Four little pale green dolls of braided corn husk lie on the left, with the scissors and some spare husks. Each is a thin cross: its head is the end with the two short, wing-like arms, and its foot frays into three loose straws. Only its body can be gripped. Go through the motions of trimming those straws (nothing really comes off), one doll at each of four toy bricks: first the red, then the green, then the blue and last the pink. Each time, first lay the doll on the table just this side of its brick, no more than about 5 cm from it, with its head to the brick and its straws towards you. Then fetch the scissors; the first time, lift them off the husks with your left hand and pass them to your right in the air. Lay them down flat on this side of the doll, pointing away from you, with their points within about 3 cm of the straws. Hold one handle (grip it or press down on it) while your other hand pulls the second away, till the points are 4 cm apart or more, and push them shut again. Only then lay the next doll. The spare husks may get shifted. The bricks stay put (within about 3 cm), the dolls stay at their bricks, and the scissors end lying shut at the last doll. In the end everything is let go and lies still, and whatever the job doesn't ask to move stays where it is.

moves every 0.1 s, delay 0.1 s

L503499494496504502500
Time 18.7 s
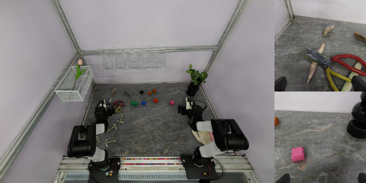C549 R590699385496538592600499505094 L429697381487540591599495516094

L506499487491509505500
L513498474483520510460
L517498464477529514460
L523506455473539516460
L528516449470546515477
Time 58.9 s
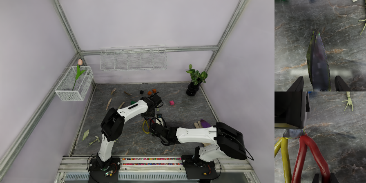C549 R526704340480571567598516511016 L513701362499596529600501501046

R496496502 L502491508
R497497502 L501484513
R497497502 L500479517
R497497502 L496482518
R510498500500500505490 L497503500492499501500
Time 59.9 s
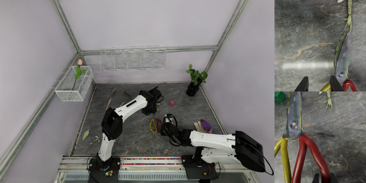C549 R543705341475569568595530505015 L518693359510598516599489504032

R524533489492493492490 L530548426461494489500
R510531490492492489490 L528546438465494491500
R500522493494494492490 L522539460476494494500
R497517495495495495490 L516532476484495496500
R496511497497496499490 L509522487490496498500
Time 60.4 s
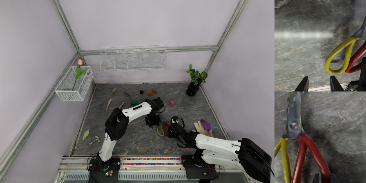C549 R554715338480576561598522505015 L527706336522595479597481512032

R496509497498497500490 L504517492493497500500
R497507496498497500490 L501516493494497502500
R497506496497498500490 L499516493495497503500
R497505497497498500490 L498516493495498503500
R497505497497498500490 L498516493495498503500
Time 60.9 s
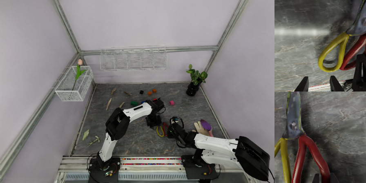C549 R554716338480577561598521506015 L529707335525594477596478515032

R497505497498498500490 L497515493495499503500
R497504497 L498510495497499502500
R498502498 L499503497
R499502498
R500502498
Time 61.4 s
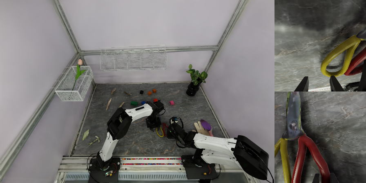C549 R553717338479577560597522506015 L528712334523593473597481517032

R500502498 L500498500
hold
L500498500
L500498501
L500498501
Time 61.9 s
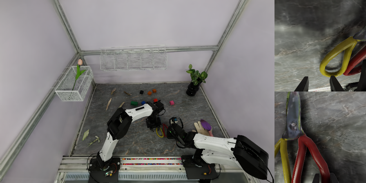C549 R553718337479578559597521507015 L528712333523593473597481517032

L500498501
L500498501
L500498501
R501500500500500500514 L504498498500498500500
R501500500500500500509 L507498495500495500500
R501500501496497496508 L511499493499493500500
R502502502491494491500 L512501492499492499500
R502502502487492487500 L508505495499493500500
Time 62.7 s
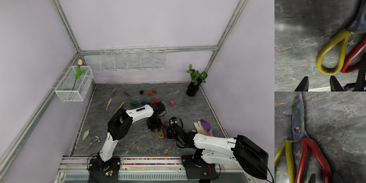C549 R552718338479578558598520508025 L530712332523593473596482520032

R501501502485491486500 L504509498499495501500
R502503498488492489500 L502509501499497502500
R505506494491494492500 L501512502499498502500
R507506492494496495500 L500515501498499503500
R505504494495498496500 L500517500498499503500
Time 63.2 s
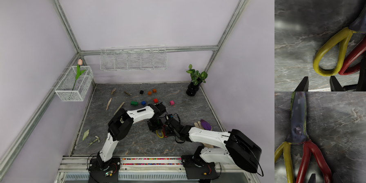C549 R552718339483586548598511514025 L532714331524593473595482525032

R505503496496500497500 L499517500498499504500
R505502497496500498500 L499515500498499503500
R503501498 L499512500499499503500
L500510501
R498498500 L499509501
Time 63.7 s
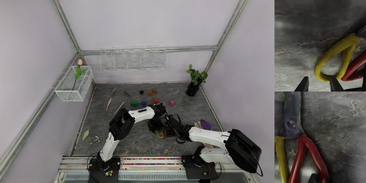C549 R553719338485588545599509515025 L532716331523593472595484525032

R499499501 L499510500
L499509500
L499508501
L500504501
hold
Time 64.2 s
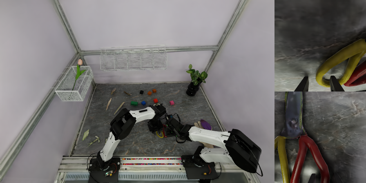C549 R553718338485588544598509515025 L531719330521593471596487526032

L501499502
L501498502
L502498502
L501499501
hold
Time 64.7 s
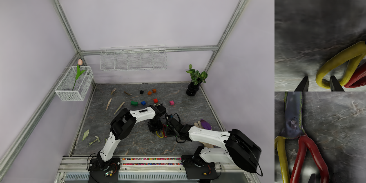C549 R553719338485588544598509515025 L531719331521594472596487526032

hold
hold
R500500500501500500475 L499500499499500500469
R500500500501500500475 L499500499499500500469
R500500500500500500488 L500500500499500500489
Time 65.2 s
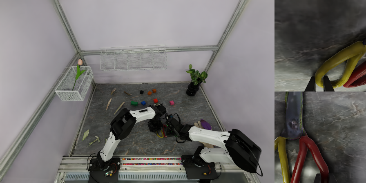C549 R553718338485588545598509515012 L531718331521594472596486526011

R500500500500500500488 L500500500499500499492
R500500500500500500488 L500500500500500499492
L501500500500500499492
R502499502500497500490
R505499504500493500490
R509498508500484500490
R512499511500477500490
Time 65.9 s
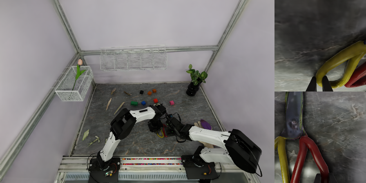C549 R554718339484588544598508520012 L532719331521594473595486527010

R512499513500472500490 L498500498
R510499514500469501490 L497500497
R508500514500468501490 L496500496
R506500516501468501490 L496500495
R503499514501472500490 L496500495
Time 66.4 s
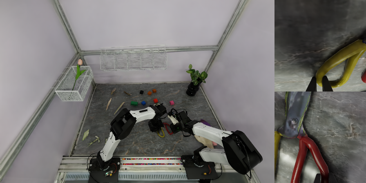C549 R559718345470588536586510549012 L533719332523594474595484526010

R501499511502477500490 L495500496
R499498506501484499490 L496500496
R498498502501490499490 L496500496
R498498501501493499490 L496500497
R499499500501495500490 L497500497
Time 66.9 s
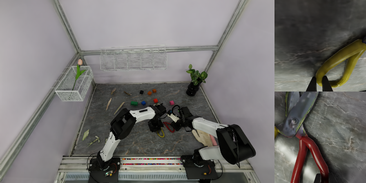C549 R561718349463588529575509565012 L533719332523594473595484526010

R499499500501496500490 L497500498
R499499501501497500490 L498500499
hold
hold
hold
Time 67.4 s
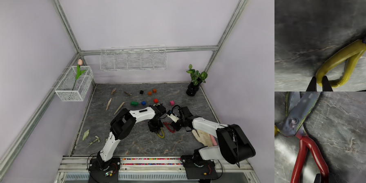C549 R560718349463588529573508568012 L532718331523593472595484525010

hold
hold
R499498498499503501490
R498498497499506501490
R497496493499512501490
R496495489499518501490
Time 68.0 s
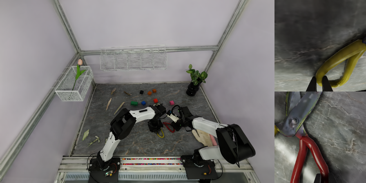C549 R560718349463588529573508568012 L532718331522593472595485526010

R495495487500523501490
R494495488501525501490 L501501503
R493495489502527502490 L501501504
R493496490502528502490 L502501505
R492496491502529503490 L502501506
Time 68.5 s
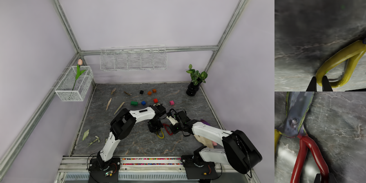C549 R557718343472590535586507551012 L531718329522593469596486526010

R492496492502529503490 L502501506
R492496493502528503490 L502501506
R492496494503528504490 L503501505
R494496496503525504490 L503501505
R495496499502521504490 L503501504
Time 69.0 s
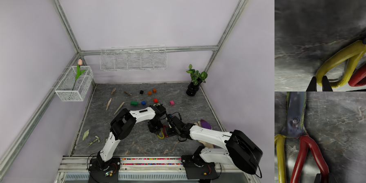C549 R553718338483589541596506526012 L531718329521593470596487526009

R497497502502516503490 L502500503
R498498503502512503490 L502500503
R499498504502511504519 L503500502500500499523
R499498503501509504519 L503500502500499499523
R499497504502508504516 L503499501499499499518
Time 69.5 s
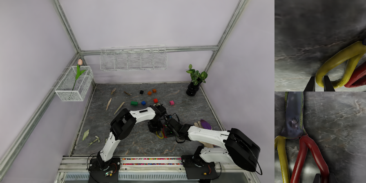C549 R552718337487589543598506516021 L531719330520594472596487525022

R499498503502506502500 L503499498
R500498503502504501500 L502499496497500499500
R501498502502503500500 L502498497497501499500
R502500503501498500500 L502498497
R504502503501494500500 L502498498
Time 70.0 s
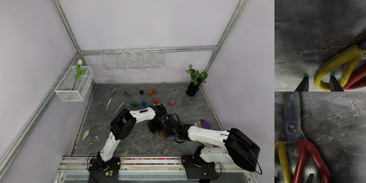C549 R552718338487588545599509511029 L532719331520594473596486525031

R503502503501494500500 L501498498
R503503499500495500500
R502504496499495499500
R503505494498496499500
R504505494498497499500
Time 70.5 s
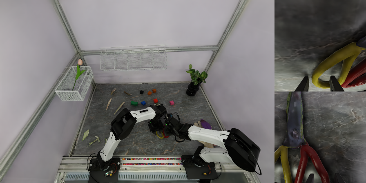C549 R552717340485587546599509514029 L532718330521593471596486526031

R504505494498497499500
R504504495
R503502497
R501501498
hold
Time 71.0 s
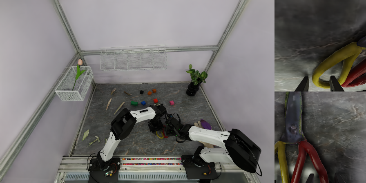C549 R553718339485588545598509516029 L532718330521593471596486525031

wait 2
L502483501502500496500
L503466502504500493500
L503459502505499492500
L504454503506499491500
L493461500505494494500
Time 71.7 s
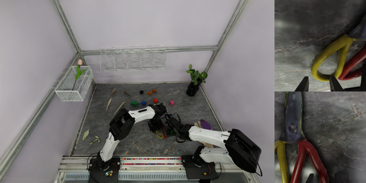C549 R553718339485588545598509516029 L532714331524593473595483525031

L481472497502489499500
L455478491500477504500
L436480489500467508500
L422482488501458511500
L420482491502453511500
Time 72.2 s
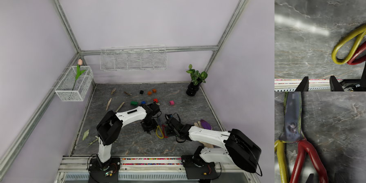C549 R553718339485588544598509516029 L518705327526594478589486543031

L418490491502451512500
L415498490502450513500
L413504489502449513500
L412507487502449513500
L411511486502449513500
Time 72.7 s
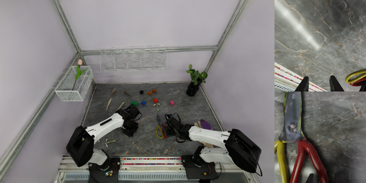C549 R553718339485588544598509516029 L485702324521598495550494586031

L411514485501450513500
L415520484501453512500
L419523483502457512500
L437522485501467510500
L453518489501477508500
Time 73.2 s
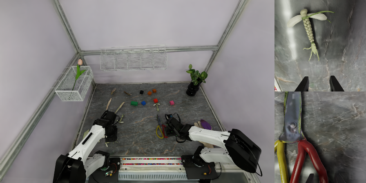C549 R553718339485588544598509516029 L451707320508599507489494599031

L475511494501489506500
L487507496502496504500
L494504499502500503500
L496503499502500503500
L496503498502500503500
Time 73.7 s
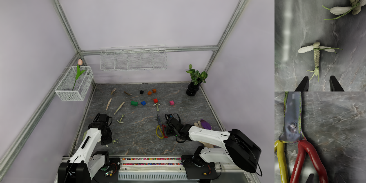C549 R553718339485588544598509516029 L443710318504600507474495596031

L496504498501500503500
L497503498
L498502499
hold
hold
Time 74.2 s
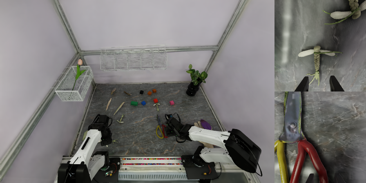C549 R553718339485588544598509516029 L442711318501600507474493596031

hold
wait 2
L500507499498499499500
L498514499497499499500
L498520498495500500500
L498521500495500500500
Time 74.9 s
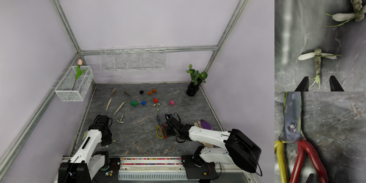C549 R553718339485588545598509516029 L441714317501600505474495596031

L499516502497500499500
L499512503499500499500
L500508503
L500507502499501500500
L501504502
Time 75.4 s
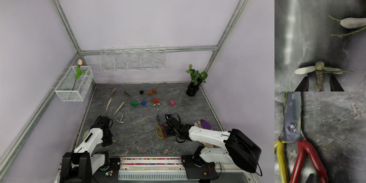C549 R553718339485588545598509516029 L441720317501600502473499596031

L500502501
L500501500
hold
hold
L500501499499500500491
L500502499499500500491
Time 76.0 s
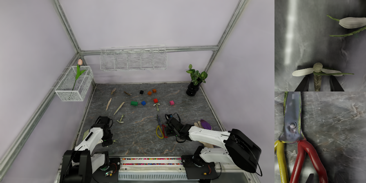C549 R553718339485588545598509516029 L441720317501600501473499596030

L500502500500500500480
L500501500500500500485
L500502500500500500494
L500499501
hold
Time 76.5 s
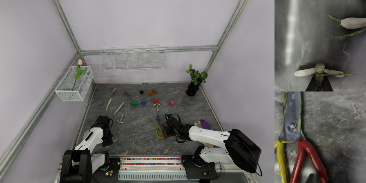C549 R553718339485588545598509516029 L441720317501600501473500596010

hold
L500489501502500500500
L500480502505500500500
L500476503506500500500
L500477504505500500500
L506480509502506500500
L512480516500512500500
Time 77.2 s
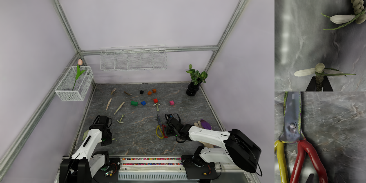C549 R553718339485588545598509516029 L441715318501600507474494596010

L525473537500526501500
L534469553500537502500
L542471567501546502500
L544476572502551502500
L545485572502555503500
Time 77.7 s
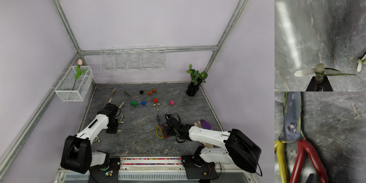C549 R553718339485588545598509516029 L454706336502600505514495599010

L546490572502557503500
L546497572502559503500
L546502572502560503500
L545509570502560504500
L544515567501559504500
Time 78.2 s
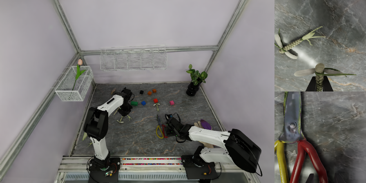C549 R553718339485588545598509516029 L474705368503600506575494565010

L535523553499550504500
L526528539498541504500
L512524517496527503500
L505518506496517502500
L502511501497509501500
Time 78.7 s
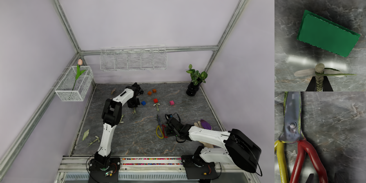C549 R553718339485588545598509516029 L486716386502600503598498518010

L502508502498505501500
L502507503
L502506502
L503504502
L503502503
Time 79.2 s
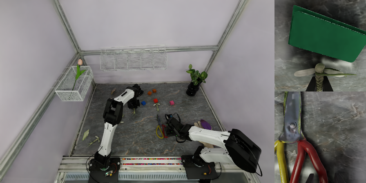C549 R553718339485588545598509516029 L486718385500600500599500513010

L502502502
L502502502
L502502502
L502502502
L502501502
L502500502
L501499501
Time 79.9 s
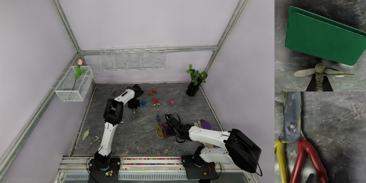C549 R553718339485588545598509516029 L486719386500600500599500512010

hold
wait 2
R500502500500500500495 L500501500
R500503500500500500495 L500502500
R500503500500500500472 L500502500499500500522
R500502501500500500475 L500502500499500500522
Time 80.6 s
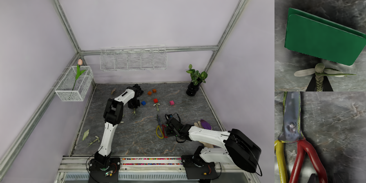C549 R553719339485588544598508516019 L486719386500600500599500512014

R499501501500500501488 L500502500500500500513
R499501501500500501488
R499501500500500501488
hold
R499491500502500505490 L500483500503500498500
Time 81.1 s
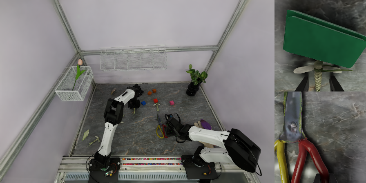C549 R553719339485588545598509516013 L487719386500600500599500512031

R498481501503500510490 L501465502506500497500
R488477500502500513490 L501458502507500496500
R475476500502500515490 L502452503509500496500
R452478496500500511490 L500456494506499495500
R433475494500501508490 L498464483502499496500
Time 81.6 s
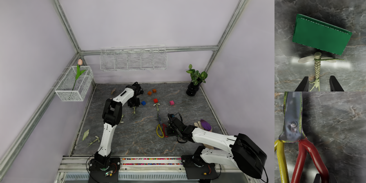C549 R551716338478586546597517515013 L487712387502600504599497512031

R417474496501503507490 L494468460496499494500
R417476499502508507490 L491468442493499493500
R421485499502511505490 L489471428490498491500
R424491498502512504490 L490474423490498489500
R431499498503511500490 L490485420489497489500
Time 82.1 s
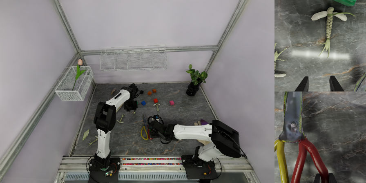C549 R519712333474587542596521517013 L482703368506600497599494512031

R438504498503510496490 L491494418488497488500
R459506500503508492490 L492503422488496488500
R477506501503506490490 L494508426489496488500
R496503502503505491490 L499513442492496489500
R502501503503504493490 L503517456494496490500
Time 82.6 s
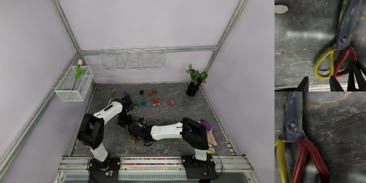C549 R498718332483588544599514510013 L475705335515597479598488515031

R503499502503502496490 L508515477497496492500
R501499501502501497490 L511513491500497494500
R500499501502501497490 L511504500502497495500
R500499500502501497490 L508501502502497496500
L505499500500497497500
